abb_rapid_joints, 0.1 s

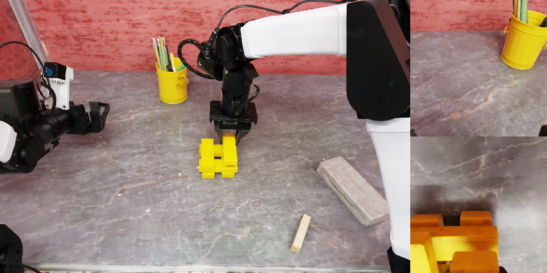R joints 37 125 102 -67 -1 38, 334 -51 65, -1 1 -100, -1 -100 -1, 29. L joints 5 87 19 50 17 -2, 380 285 117, 93 -22 -30, -20 -97 11, 90. Camera -123 14 495, 73 -1 -68, 0 -100 2
T_ROB_R: MoveAbsJ [36.9,125.2,102.3,-67.3,-1.4,38.0], vmax, fine, tool0;
T_ROB_R: g_MoveTo 28.8;
T_ROB_L: MoveAbsJ [5.0,87.4,19.5,50.4,17.5,-1.6], vmax, fine, tool0;
T_ROB_L: g_MoveTo 90.0;

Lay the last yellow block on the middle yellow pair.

T_ROB_R: MoveAbsJ [37.1,125.7,102.4,-66.7,-0.9,38.1], vmax, fine, tool0;
T_ROB_R: g_MoveTo 18.8;
